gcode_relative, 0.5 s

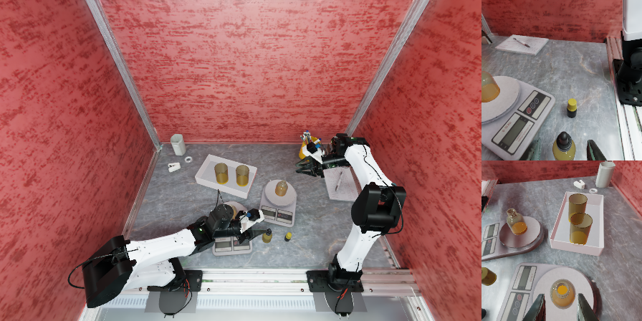R 368 -185 238, 9 88 -46, 99 -11 0, 25. L 151 -23 164, 19 -92 -33, -98 -20 -2, 36. Camera -129 55 872, 65 0 -76, 0 -100 0

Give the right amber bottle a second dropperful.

T2 G91 G1 X0.4 Y-0.3 Z0.2 A0.2 B-0.1 C0.0 S36.4
